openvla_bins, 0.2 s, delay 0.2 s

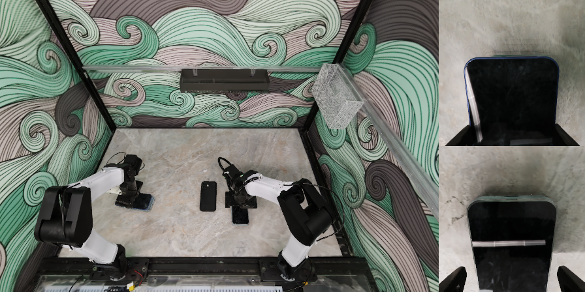R 89 258 899, 0 55 83, 100 2 -1, 86. L -384 230 895, -24 58 78, 15 -77 62, 71. Camera 883, 0 -65 -76

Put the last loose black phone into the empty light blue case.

128 128 128 128 128 128 238 128 131 132 123 128 129 154
